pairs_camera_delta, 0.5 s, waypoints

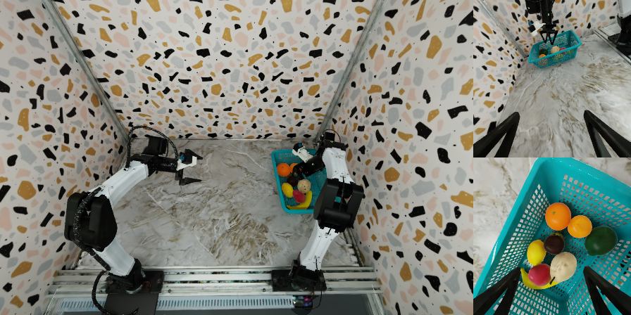R 298 65 934, -27 37 89, 84 -36 41, 92. L -155 48 831, 89 16 42, 0 94 -35, 93. Camera 899, 1 -63 -78

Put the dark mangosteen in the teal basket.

R: position x=+5 y=-10 z=-21 rotation rx=+2.2 ry=+0.2 rz=-1.4 grip=+1 | L: position x=+0 y=-1 z=+0 rotation rx=+0.5 ry=-0.1 rz=+0.4 grip=+1
